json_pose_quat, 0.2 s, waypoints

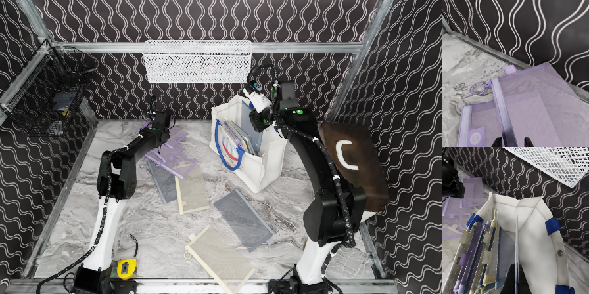R 490 -166 298, 70 39 -60, 58 -80 16, 2. L 640 252 24, 64 39 -66, 53 -85 1, 26. Camera -129 -55 885, 63 0 -78, 0 -100 0
{"right": {"position": [0.490, -0.166, 0.298], "rotation": [0.069, -0.838, -0.312, -0.442], "gripper": 0.002}, "left": {"position": [0.640, 0.252, 0.024], "rotation": [0.110, -0.874, -0.253, -0.399], "gripper": 0.026}}

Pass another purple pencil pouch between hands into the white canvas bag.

{"right": {"position": [0.504, -0.159, 0.253], "rotation": [0.052, -0.849, -0.318, -0.419], "gripper": 0.000}, "left": {"position": [0.630, 0.252, -0.005], "rotation": [0.118, -0.890, -0.239, -0.370], "gripper": 0.000}}
